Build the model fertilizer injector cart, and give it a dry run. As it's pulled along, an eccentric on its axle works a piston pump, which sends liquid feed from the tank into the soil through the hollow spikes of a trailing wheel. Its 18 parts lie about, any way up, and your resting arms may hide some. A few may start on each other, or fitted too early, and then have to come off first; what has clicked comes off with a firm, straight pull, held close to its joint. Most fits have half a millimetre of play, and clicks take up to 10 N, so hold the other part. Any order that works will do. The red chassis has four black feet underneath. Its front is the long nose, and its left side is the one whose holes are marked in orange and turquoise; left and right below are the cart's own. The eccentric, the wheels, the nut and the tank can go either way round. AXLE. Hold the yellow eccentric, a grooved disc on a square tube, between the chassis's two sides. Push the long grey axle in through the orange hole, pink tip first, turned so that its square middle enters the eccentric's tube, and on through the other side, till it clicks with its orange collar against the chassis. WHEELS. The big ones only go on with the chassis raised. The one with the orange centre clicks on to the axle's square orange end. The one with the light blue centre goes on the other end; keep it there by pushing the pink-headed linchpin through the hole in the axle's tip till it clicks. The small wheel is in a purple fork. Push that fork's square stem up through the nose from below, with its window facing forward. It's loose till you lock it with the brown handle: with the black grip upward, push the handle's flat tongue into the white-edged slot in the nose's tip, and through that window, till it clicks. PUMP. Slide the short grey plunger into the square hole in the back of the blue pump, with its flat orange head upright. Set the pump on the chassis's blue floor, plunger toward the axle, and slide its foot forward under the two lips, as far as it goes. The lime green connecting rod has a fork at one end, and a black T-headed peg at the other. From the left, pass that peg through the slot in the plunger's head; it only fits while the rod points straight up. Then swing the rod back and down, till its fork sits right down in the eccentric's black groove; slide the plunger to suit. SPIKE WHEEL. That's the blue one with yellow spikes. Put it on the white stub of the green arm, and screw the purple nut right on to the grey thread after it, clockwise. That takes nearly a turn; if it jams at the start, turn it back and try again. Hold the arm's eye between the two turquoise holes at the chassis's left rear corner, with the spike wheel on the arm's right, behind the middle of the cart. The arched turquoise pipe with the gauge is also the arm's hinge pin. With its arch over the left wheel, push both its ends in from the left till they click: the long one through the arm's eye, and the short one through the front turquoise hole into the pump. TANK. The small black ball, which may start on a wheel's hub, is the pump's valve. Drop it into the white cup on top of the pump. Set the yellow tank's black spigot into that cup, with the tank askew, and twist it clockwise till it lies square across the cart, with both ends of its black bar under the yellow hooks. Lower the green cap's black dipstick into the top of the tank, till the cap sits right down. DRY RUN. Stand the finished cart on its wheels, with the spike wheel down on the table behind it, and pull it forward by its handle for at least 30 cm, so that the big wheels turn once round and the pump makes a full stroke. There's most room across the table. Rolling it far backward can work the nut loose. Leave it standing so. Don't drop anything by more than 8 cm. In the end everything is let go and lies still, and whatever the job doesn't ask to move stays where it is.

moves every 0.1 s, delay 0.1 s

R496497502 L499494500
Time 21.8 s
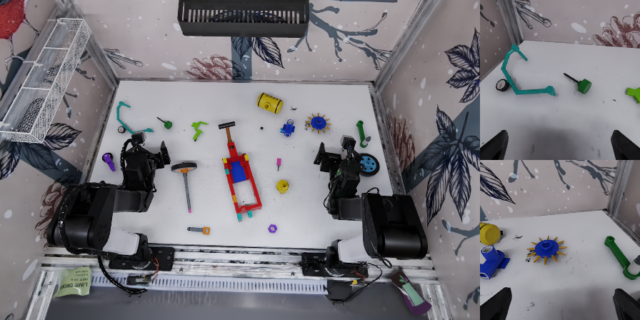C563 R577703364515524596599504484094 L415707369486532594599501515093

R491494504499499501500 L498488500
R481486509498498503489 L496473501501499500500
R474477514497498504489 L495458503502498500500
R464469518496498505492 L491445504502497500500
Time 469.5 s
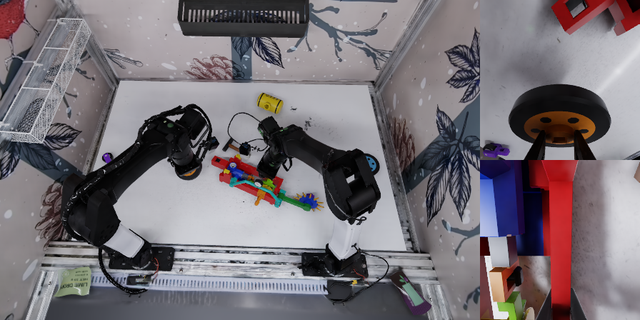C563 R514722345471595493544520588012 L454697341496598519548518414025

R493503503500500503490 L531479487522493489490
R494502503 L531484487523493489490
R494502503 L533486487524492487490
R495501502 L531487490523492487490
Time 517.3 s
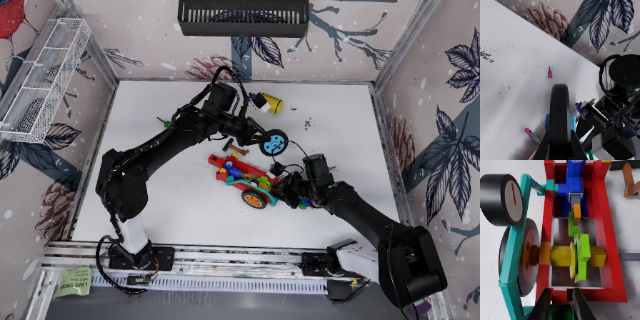C563 R521712327430567524544515588023 L517675355588547495520453414016

R501503498
R501503498
R501503498
R501502498
R501502498499500500477
R501502498499500500477
R501502498499500500489
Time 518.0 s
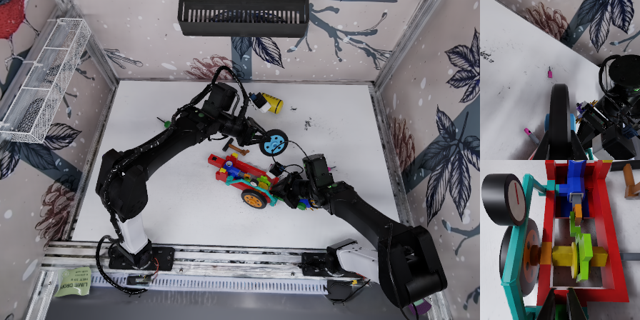C563 R521712327430567524544515589012 L517675355588547495520453414016

R502502498499500499489
R502502498499500499489
R502502498
R501502499
R501502499
R501502499
R501502499
R501502499
R501502499
R501502499
R501502499
R501502499
R501502498
R500502498
R500502498
R500500498501500498490 L502499502502502501490
R499499497503500496490 L503499504505505502490
R498497496505500494490 L505497507509509504490
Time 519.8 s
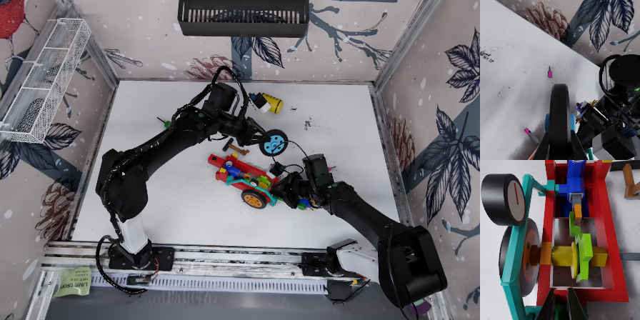C563 R521712327430567524544515588012 L517675355588547495520454413016

R496496495506499492490 L507498510513514505490
R496496495507499491490 L508506509515517506490
R496495496508499491490 L506514506514519508490
R497495495507499490490 L504525502513520508490
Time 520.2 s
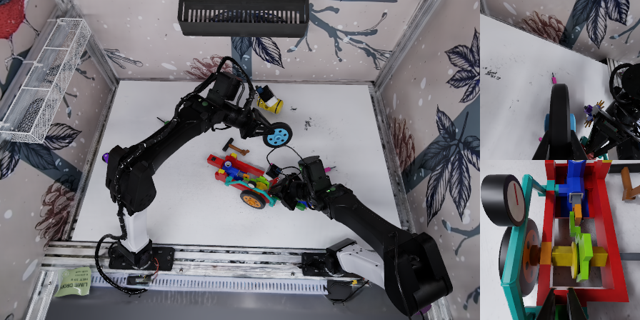C563 R519710326435570529546506589012 L521671359586550493509471405016

R497495495507499490490 L503531501513521508490
R497495495507499490490 L501538498513522507490
R498495495507499490490 L502540498513523506490
R499496496505499492490 L501546497513523504490
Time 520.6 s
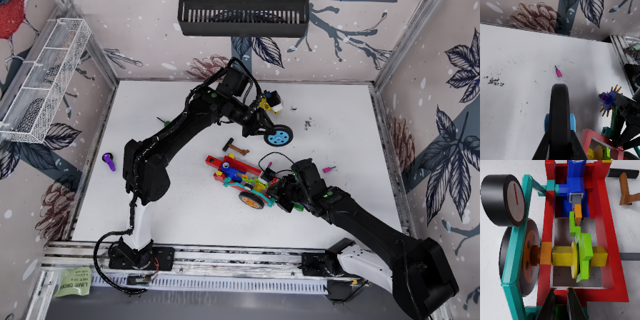C563 R518709325441573534546496589012 L522678361581556486492487401016

R501498498503499495490 L502549497512523503490
R502499499501499496490 L500550496510521502490
R501499498500499497490 L501546496509519501490
R501499498501498497490 L500533495505514500490
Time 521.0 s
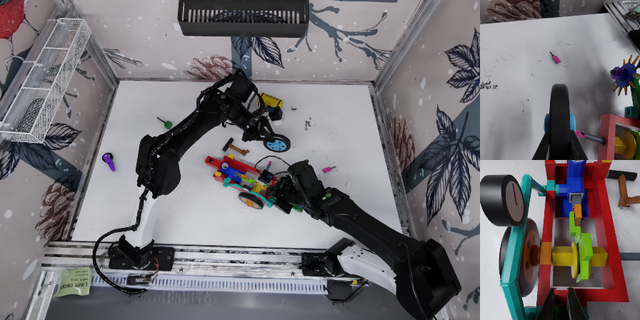C563 R517708325442574535546494589012 L523692362576561479473499404016

R501499498501498497490 L501527495504512499490
R501499498501498497490 L500526495502511499490
R501499498 L500528495501510500490
L500525495499508500490
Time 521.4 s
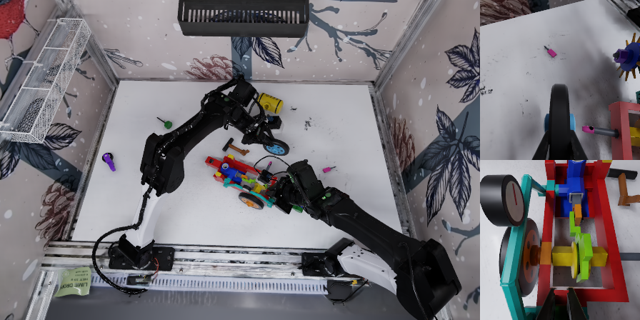C563 R517708324444575535545493589012 L523697362575562476464507407016

L500522495499507500490
L500519495499506500490
L500519495498506500490
L500522495497506501490
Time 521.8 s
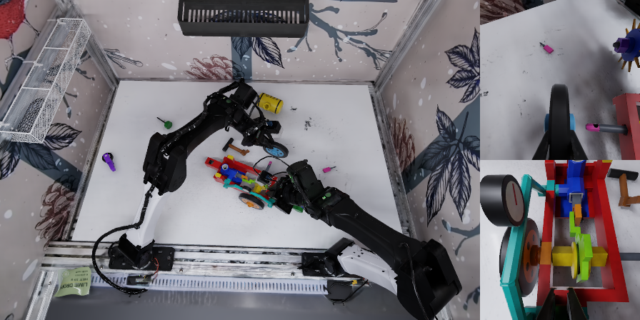C563 R517708324444575535544492589012 L523700362574562475460511409016

L500523495497506501490
L500522495497506501490
L500516495497505500490
L500512495496503500490
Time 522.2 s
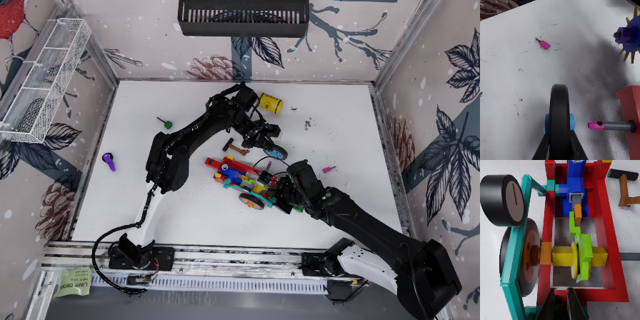C563 R517708324444575535544492589012 L523704362573563473457512411016

L499510494496503500490
L499509494495502500490
L499509495495502500490
L499509494495502501490
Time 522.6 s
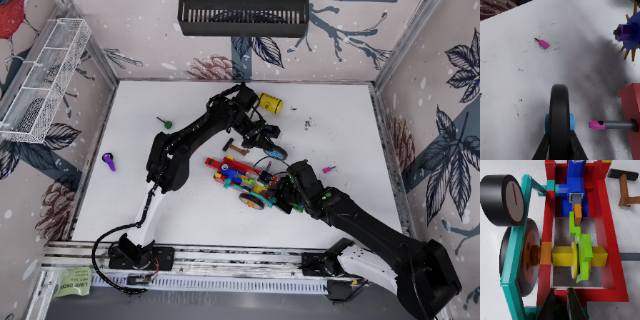C563 R518708324444575535544492589012 L523704362573563473456513411016

L499509495495502501490
L499508496496501501490
L499503497
hold
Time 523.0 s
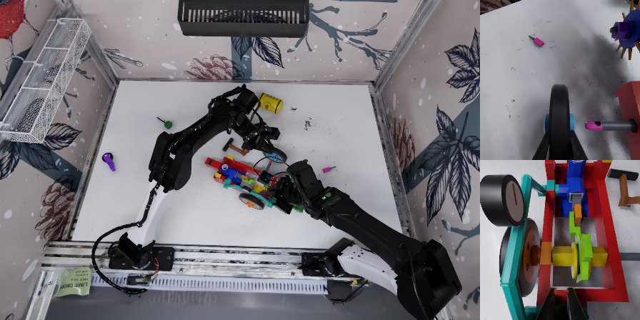C563 R518708324444575535544492589012 L523707361572562469455509411016

L500498500
hold
hold
L500498501
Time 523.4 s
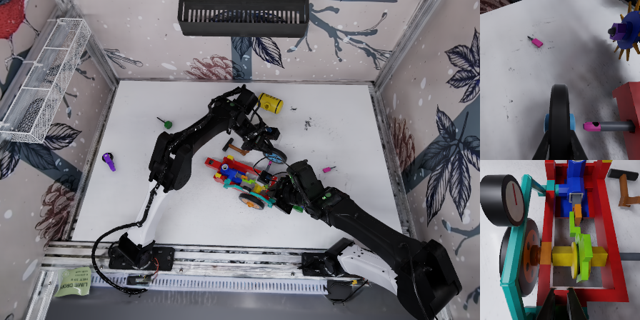C563 R518708324444575535544492589012 L523707360572562469454508411016

L500498501
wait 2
L500498501
hold
L499498499
L497498497
L496498496501499500490
L495497494
L496491496502498499490
L498486500504498498490
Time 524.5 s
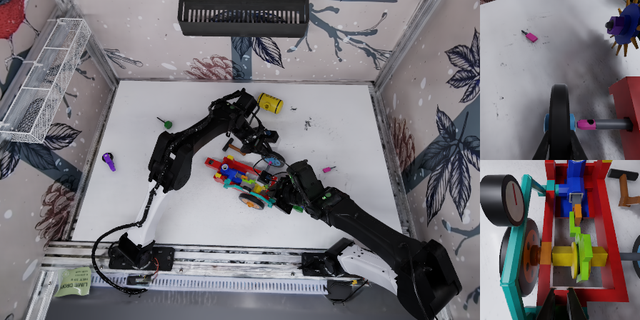C563 R518708324444575535544492589012 L522710359571562468454506411016

L499486499503499498490
L498488498502499499490
L497490496
L496491494
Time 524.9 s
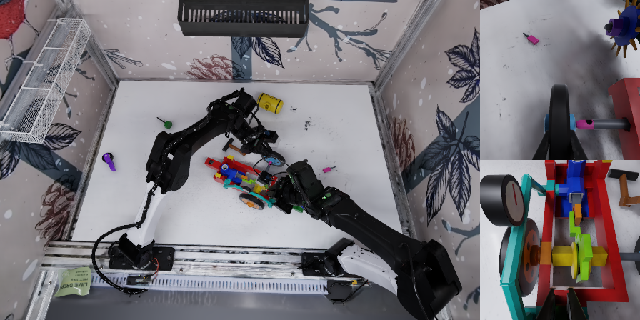C563 R518708324444575535544492589012 L522709359572562469455508411016

L496491492
L495491491
L495491492
L496491492
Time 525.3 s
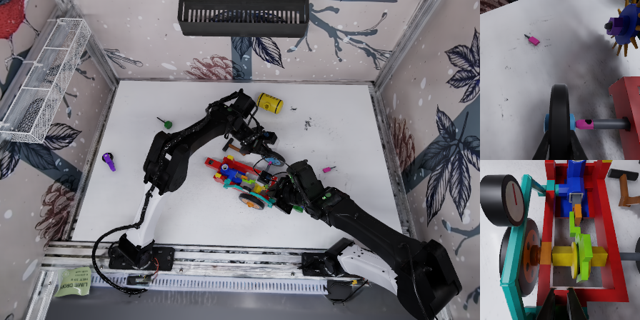C563 R517708324444575535544492589012 L522709359573561471455512412016

L496492492
L496492492
L496492492
L496492491
L496493492
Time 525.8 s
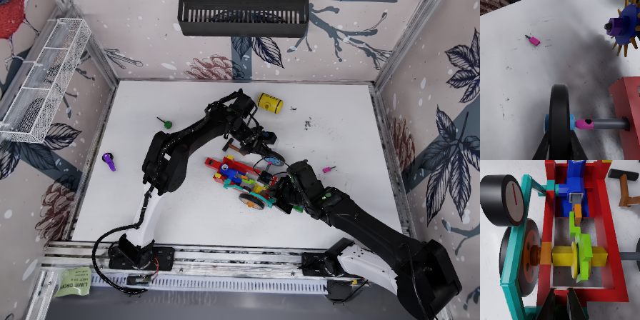C563 R517708324444575535544492589012 L521708358574561471456512411016

L497496494
L498500497
L499502499
L500501499
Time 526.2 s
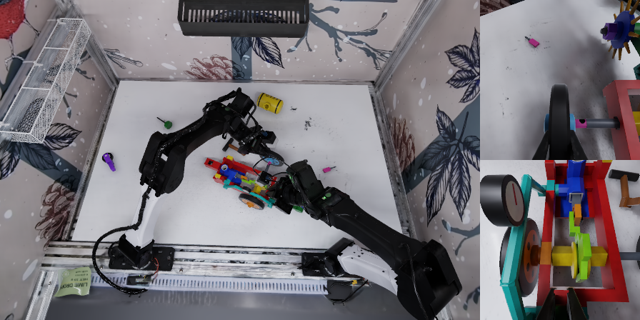C563 R517708324443575535543491590012 L520707357573562471456510411016

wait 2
L501501502
L502500505
L502500505
L504500508
L507500510
L508500512
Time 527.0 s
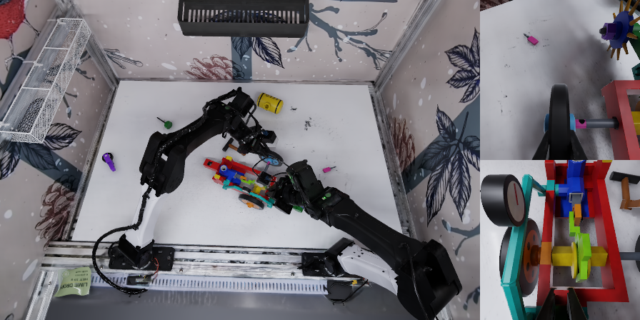C563 R517708324443575535542490590012 L520706357571563470456507410016

L508500511502501497490
L507501509502501496490
L506501508503501496490
L507501508503501496490
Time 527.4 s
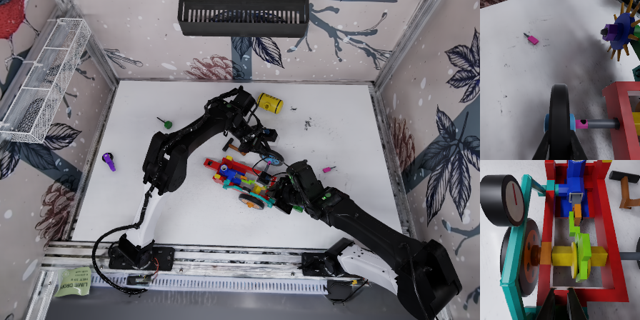C563 R517708324443575535543491590012 L520706358571564470456506410016

L506501508503501496490
L506501508503501496490
L506501508503501496490
L505500507502501497490
L503500505
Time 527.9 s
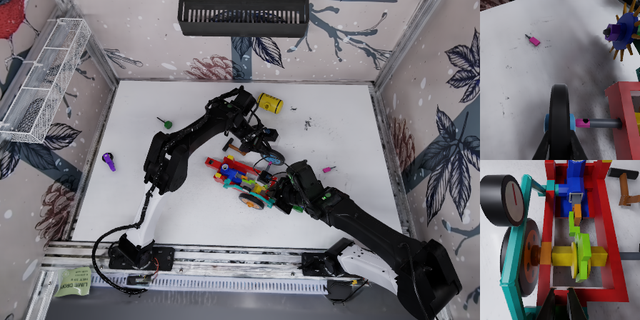C563 R518708324444575535547494588012 L522705359573562470456509411016

R499500500502497500490 L501505503
R499500500502497500490 L498510501
R499500500502497500490 L498510501
R498500500502497500490 L498507500
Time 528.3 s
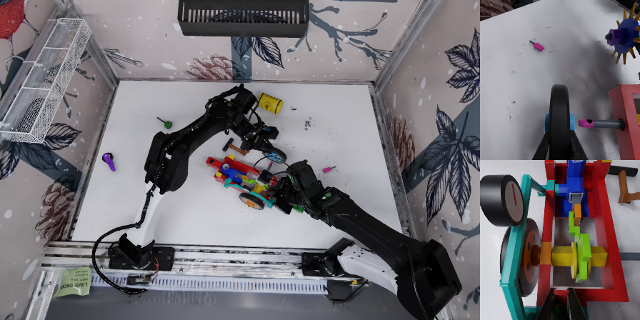C563 R518708324444575535547494588012 L522705360573561470456509411016

R499500500502497500490 L499504500
R499500500502497499490 L499502500
R499500500502498499490 L499502500
L499502500
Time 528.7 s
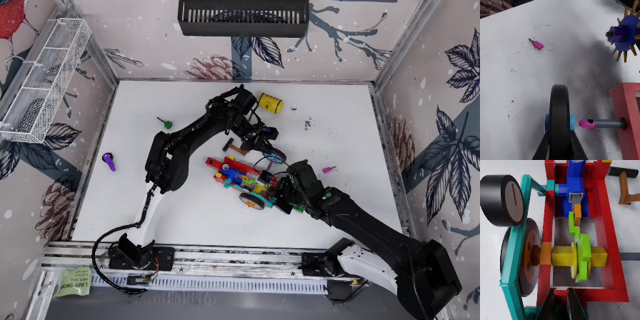C563 R518708324444575535545493589012 L522706360573561470455509411016

L499502500
L499502500
L499502500
L499502500
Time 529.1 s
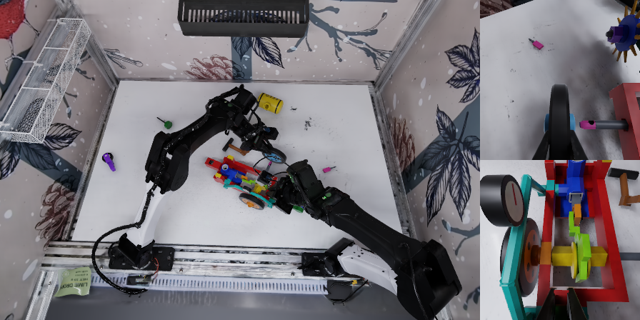C563 R518708324444575535545492589012 L522706360573561470455509411016

hold
hold
hold
hold
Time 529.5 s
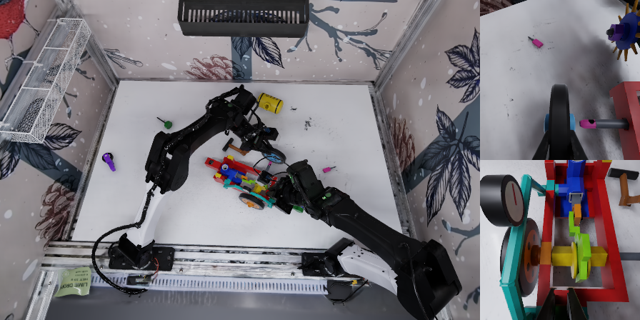C563 R517708324444575535544492589012 L522706360573562470456509411016

hold
L500501498
L500502496
L499501495
L500496495
L500491496
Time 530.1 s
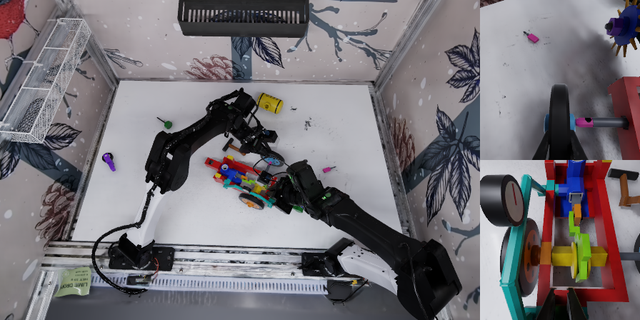C563 R517708324444575535544492589012 L521710359572562469455507411016

L500487494
L499487493
L498487491
L498487492
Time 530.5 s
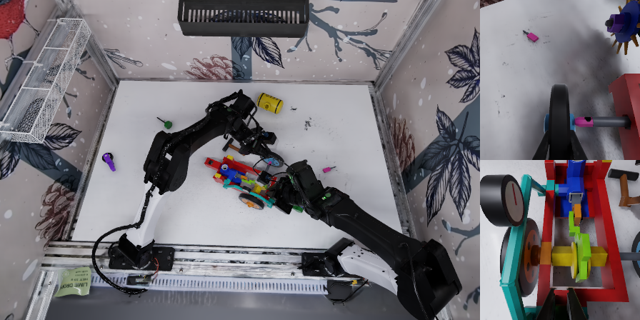C563 R517708324444575535544491589012 L521710358573562470456510411016

L498487494
L498486494
L498486494
L499487494
L499487494
L498487495
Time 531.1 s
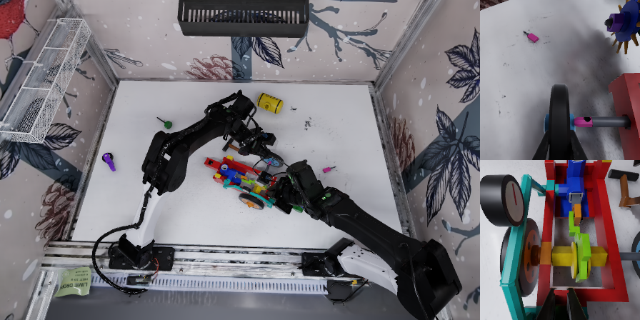C563 R517708324444575535544491589012 L520710358573562471456511411016

L499487495
L501487496
L503488496498501497490
L503489496498501496490
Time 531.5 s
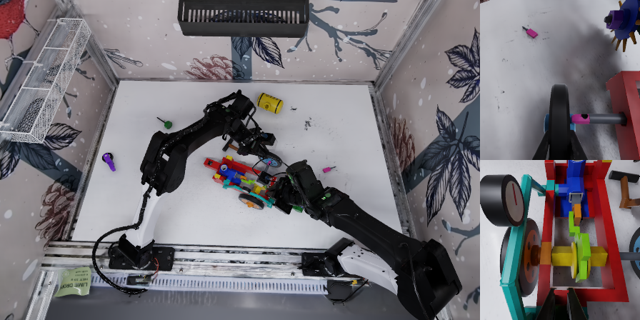C563 R517708324443575535543491590012 L519710358571564472457509410016

L504489496498501496490
L504489496498501496490
L504490497499501496490
L504490497499502496490
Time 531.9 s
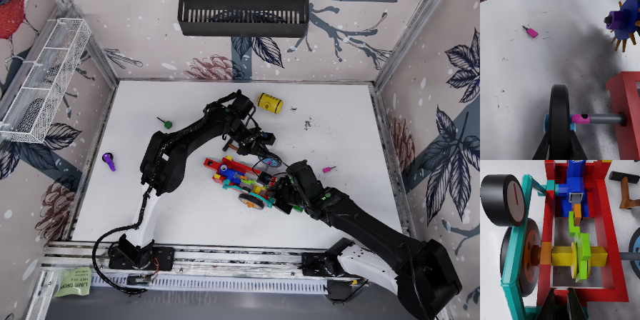C563 R517708324443575535542490590012 L519710358571564472457509410016

L504491497499502496490
R502501501498502501490 L504491497499502496490
R502501501498502501490 L504491497499502496490
R501501500498502501490 L505491497499502496490
R501501500498502501490 L505491497500502496490
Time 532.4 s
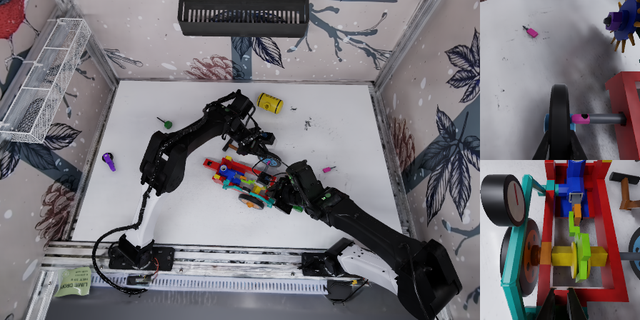C563 R517708324443575535542490590012 L519710358571564472457508410016

R501501500497502501490 L505492497500502497490
R501501501497503501490 L505493497500502497490
R501501500497503501490 L505493497500502497490
R501501500497503501490 L505493497500501497490
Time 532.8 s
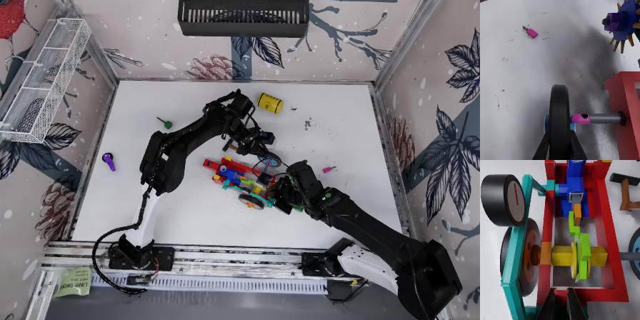C563 R517708324443575535541489591012 L519709358571564472457508410016

R501501501497503501490 L505494498500501497490
R501501501497503501490 L505494498500501497490
R501501501497503501490 L505494498500501497490
R501500501497503502490 L505494498500501497490
R501500501497503502490 L505494498500501497490
R501500501497503502490 L504495497499501497490
R501501500497503501490 L504495497499501497490
R501501500497503501490 L504495497499501497490
R501501500497503501490 L504495497499501497490
R501501501497503501490 L504495497499501497490
R501501501497503502490 L504495497499501497490
R501500501497503502490 L503495497499501497490
R500500501498503502490 L503495498499501497490
R500500501497503502490 L503495498499501497490
